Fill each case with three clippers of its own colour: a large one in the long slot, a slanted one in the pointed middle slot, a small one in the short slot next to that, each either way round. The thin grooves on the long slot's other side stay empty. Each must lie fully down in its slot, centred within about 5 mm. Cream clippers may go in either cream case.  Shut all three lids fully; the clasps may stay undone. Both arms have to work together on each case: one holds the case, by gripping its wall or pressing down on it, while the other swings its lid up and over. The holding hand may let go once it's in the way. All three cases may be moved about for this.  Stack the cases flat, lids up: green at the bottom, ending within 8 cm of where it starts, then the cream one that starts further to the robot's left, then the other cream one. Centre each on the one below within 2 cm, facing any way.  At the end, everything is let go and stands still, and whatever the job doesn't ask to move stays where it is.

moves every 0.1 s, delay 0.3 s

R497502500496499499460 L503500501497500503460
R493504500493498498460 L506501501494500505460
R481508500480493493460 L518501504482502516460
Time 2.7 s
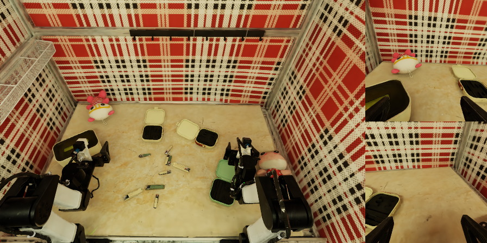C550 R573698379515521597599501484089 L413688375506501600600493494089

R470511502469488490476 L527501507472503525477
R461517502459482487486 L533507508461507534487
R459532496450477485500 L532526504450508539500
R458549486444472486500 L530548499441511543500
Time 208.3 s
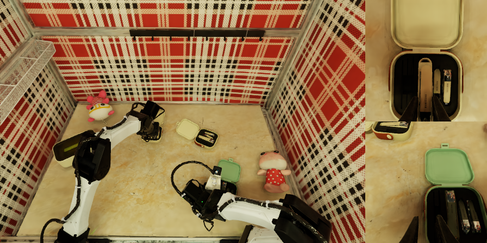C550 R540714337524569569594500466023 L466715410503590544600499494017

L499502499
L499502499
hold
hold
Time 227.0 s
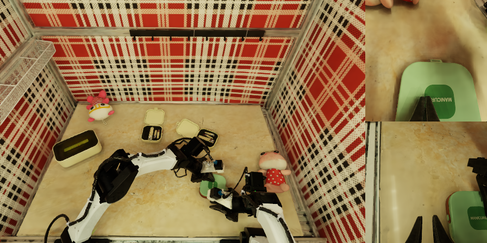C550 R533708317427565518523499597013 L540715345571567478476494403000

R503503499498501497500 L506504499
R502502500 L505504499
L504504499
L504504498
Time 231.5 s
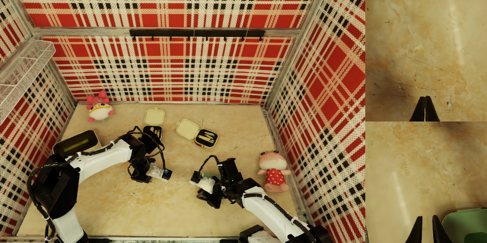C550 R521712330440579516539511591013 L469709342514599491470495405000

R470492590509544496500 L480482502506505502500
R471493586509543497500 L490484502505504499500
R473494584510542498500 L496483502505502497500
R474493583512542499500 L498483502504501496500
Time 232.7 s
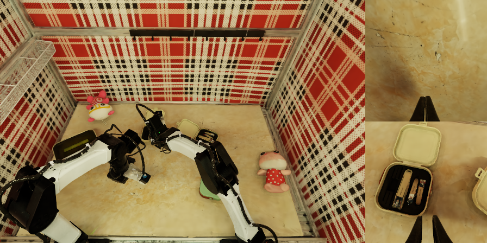C550 R480711405488574566599503514013 L448704342497600499463498407000

R514502506504509496500 L502500502
R511501506504507497500
R510501506504506497500 L501500502
R509500506504506497500 L501500502
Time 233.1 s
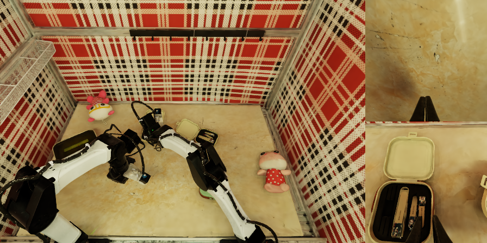C550 R479714411497572569600503501013 L449704342499600498463498407000

R509500507504506497500 L501500502
R508501506504505497500
R506501504503503498500
R503501503
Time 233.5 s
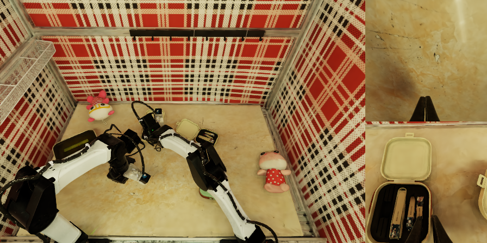C550 R480714411499571570600503498013 L449704342499600498463498407000

R501500502
hold
R501503500
R501503499
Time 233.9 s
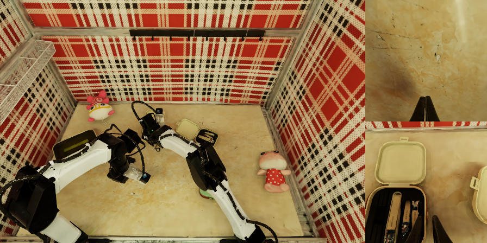C550 R481713412503569572600500495013 L449704342499600498463498407000

R501504499
R501503499
hold
hold
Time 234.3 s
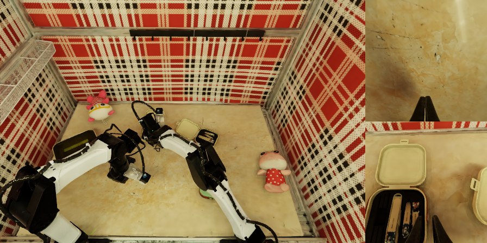C550 R481713412503569573600501495013 L449704342499600498463498407000

R499502498
R498503497
R498507496499500499500
R497511496
R497512497
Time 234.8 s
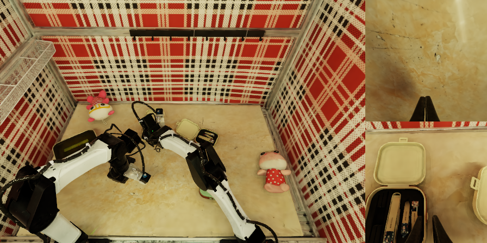C550 R482714412503569572600500495013 L449704342499600498463498407000

R497513497
R498510498
R498506499
R498506500
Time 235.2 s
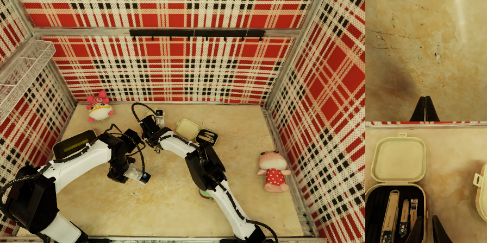C550 R482717411504570572600500495013 L449704342499600498463498407000

R498508500
R499509499
R499508499
R499505499
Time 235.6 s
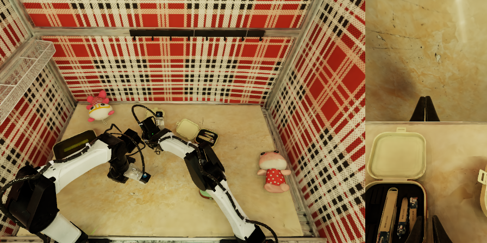C550 R481719411504570572600499495013 L449704342499600498463498407000

R498502500
R498501500
hold
hold
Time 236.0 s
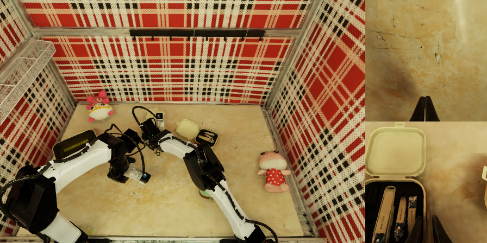C550 R482721411504570572600499495013 L449704342499600498463498407000

hold
hold
R499498500
R499498500
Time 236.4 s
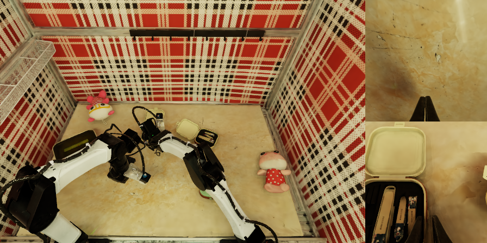C550 R481721411504570571600499495013 L449704342499600498463498407000

R500498501
R500498501
R500498501
R500498501
R500498501
R500498501
R500498501
hold
hold
hold
R500498501
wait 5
R499499500499499500487
R499499500499499500487
hold
hold
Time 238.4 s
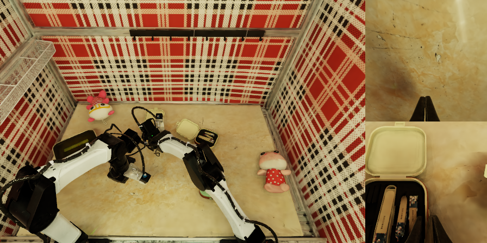C550 R481721411504570572600500495008 L449704343499600499463498407000

hold
hold
hold
hold
